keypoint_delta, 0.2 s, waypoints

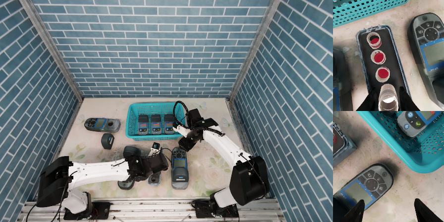R 111 759 422, -26 94 21, 64 1 77, 71. L -48 795 314, 19 84 51, 95 -3 -31, 35. Camera 890, 1 76 64, 100 -1 0

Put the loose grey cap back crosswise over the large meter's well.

R500500500497500497503500503 L496450485506493505514497502
